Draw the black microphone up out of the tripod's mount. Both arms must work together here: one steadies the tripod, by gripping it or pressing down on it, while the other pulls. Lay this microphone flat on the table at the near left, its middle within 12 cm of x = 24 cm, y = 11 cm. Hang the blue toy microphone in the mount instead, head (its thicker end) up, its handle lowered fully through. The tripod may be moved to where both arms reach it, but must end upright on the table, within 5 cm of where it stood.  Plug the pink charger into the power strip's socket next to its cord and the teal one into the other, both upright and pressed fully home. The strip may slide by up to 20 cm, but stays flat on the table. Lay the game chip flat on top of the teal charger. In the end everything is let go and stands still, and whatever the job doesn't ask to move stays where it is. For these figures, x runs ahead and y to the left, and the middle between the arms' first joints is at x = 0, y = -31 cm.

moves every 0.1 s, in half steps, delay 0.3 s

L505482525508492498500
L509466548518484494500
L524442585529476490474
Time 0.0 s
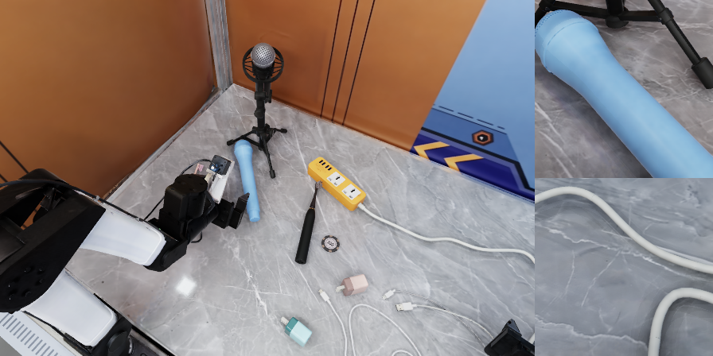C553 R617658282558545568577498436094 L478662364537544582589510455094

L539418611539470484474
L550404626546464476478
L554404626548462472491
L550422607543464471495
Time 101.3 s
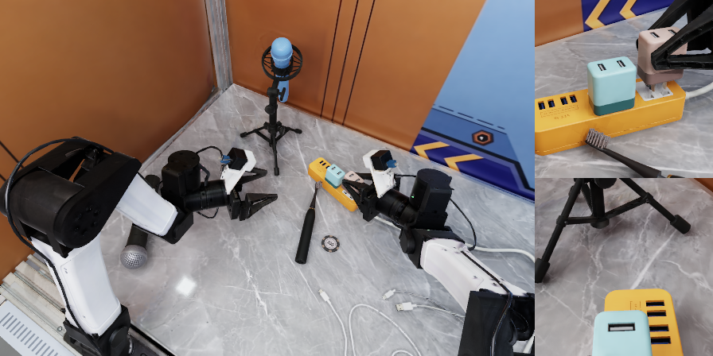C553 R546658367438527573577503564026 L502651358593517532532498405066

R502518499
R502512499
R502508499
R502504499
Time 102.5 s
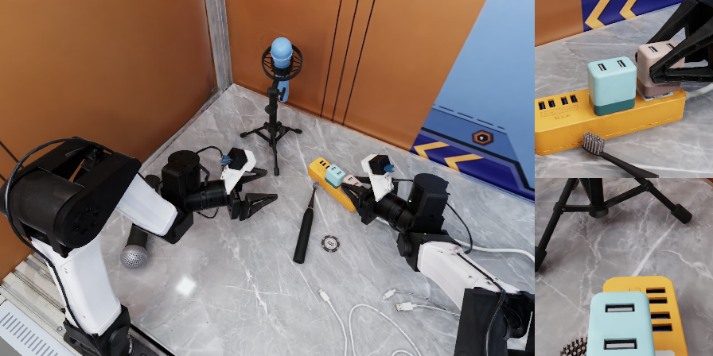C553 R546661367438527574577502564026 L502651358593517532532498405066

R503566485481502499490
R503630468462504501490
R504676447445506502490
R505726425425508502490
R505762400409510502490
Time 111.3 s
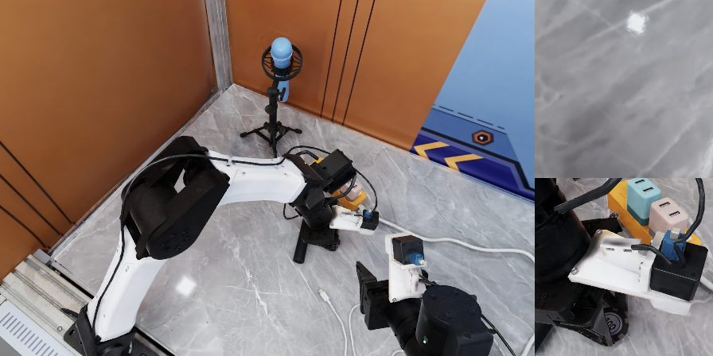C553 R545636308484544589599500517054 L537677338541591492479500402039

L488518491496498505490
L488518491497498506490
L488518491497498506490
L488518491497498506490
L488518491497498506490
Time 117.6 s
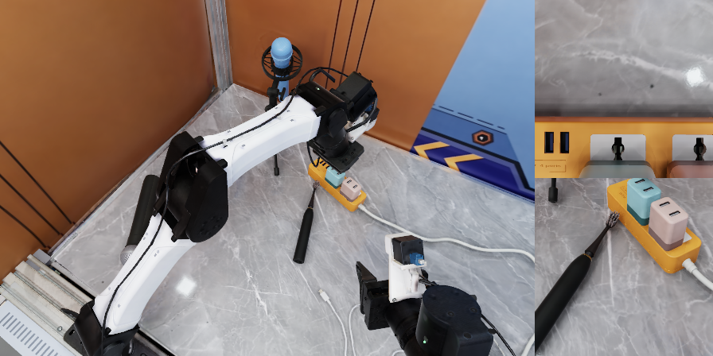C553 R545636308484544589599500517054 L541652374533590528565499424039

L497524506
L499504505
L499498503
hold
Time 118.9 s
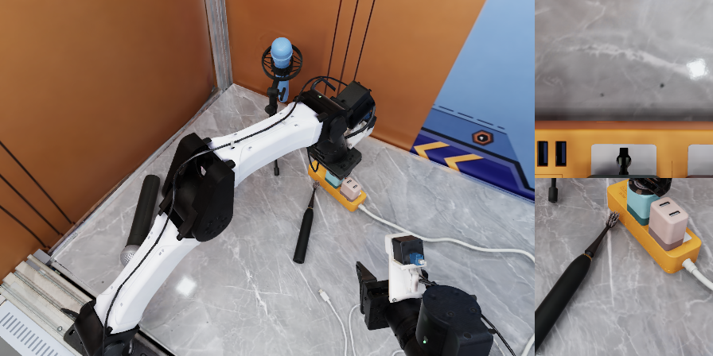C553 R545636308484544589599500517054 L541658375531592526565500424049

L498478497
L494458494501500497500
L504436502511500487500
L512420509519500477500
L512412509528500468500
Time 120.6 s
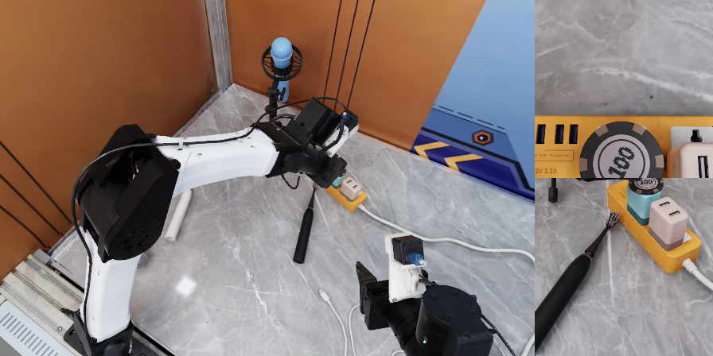C553 R545636308484544589599500517054 L535649369553572545565500424049

L438426448541498451500
L447442457531498461500
L456460463522498474500
L479456487518498478500
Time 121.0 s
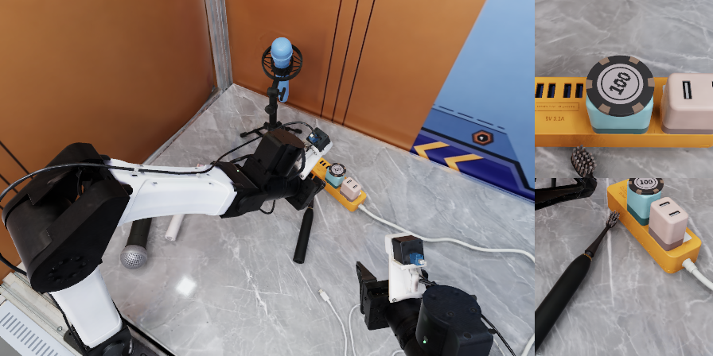C553 R545636308484544589599500517054 L524648359562557553565500424049

L492456498515498482500
L499456503512498484500
L499460503511498487500
L498466501509500488500
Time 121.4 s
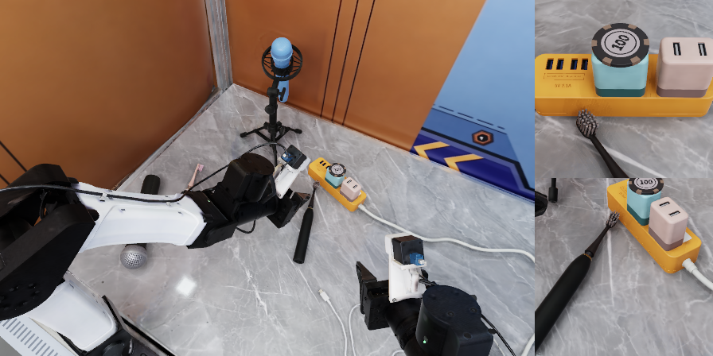C553 R545636308484544589599500517054 L517648353566548557565500424049

L497466499509500488500
L497470499507500489500
L500478500505500493500
L500490500
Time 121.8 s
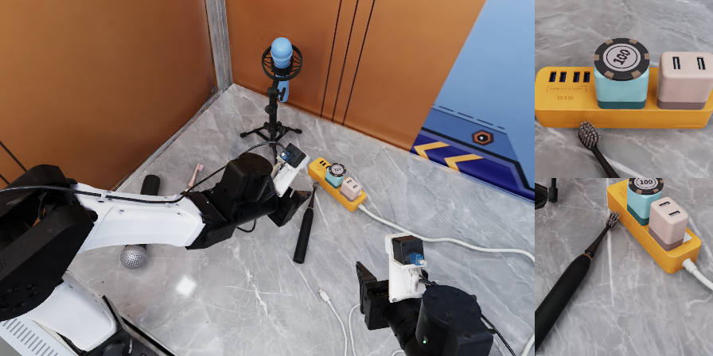C553 R545636308484544589599500517054 L517646354567546558565500424049

hold
L499506498
L499506498
L500504500
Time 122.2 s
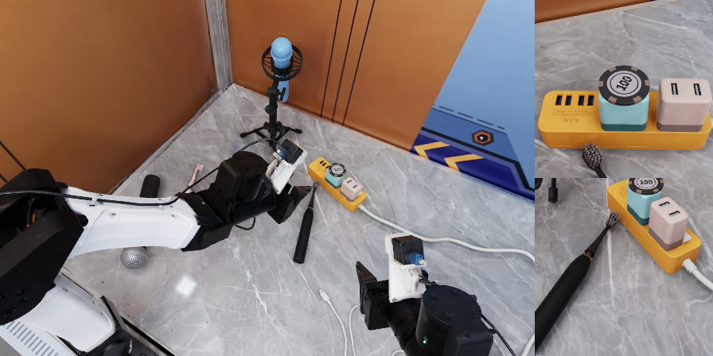C553 R545636308484544589599500517054 L517642354569541560565500424049

L500504500
hold
hold
hold
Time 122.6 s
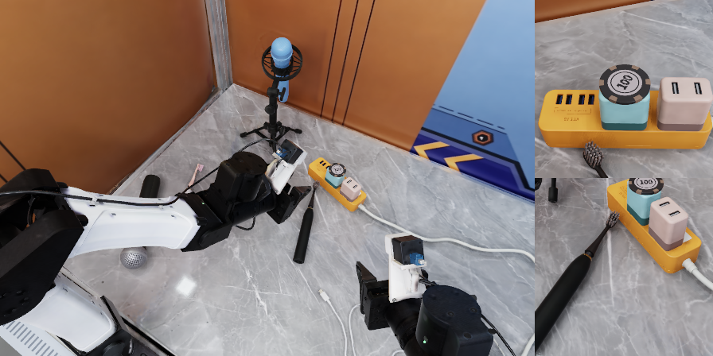C553 R545636308484544589599500517054 L517643354569541560565500424049

hold
hold
hold
hold
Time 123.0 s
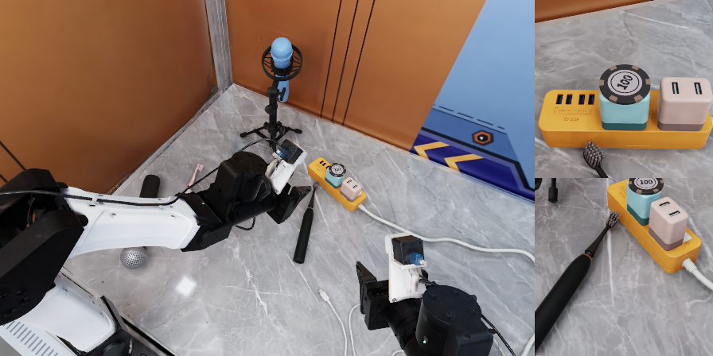C553 R545636308484544589599500517054 L517643354569541560565500424049

hold
hold
hold
hold
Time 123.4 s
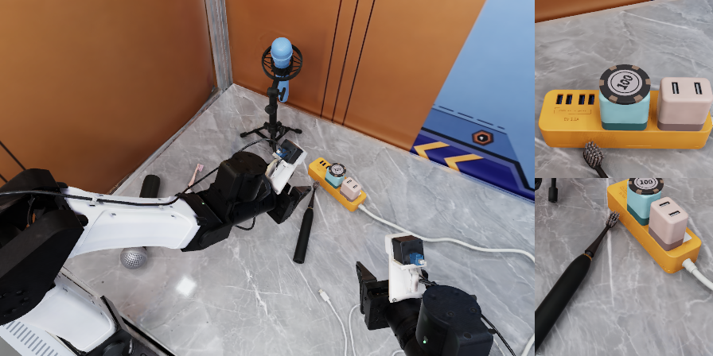C553 R545636308484544589599500517054 L517643354569541560565500424049

done
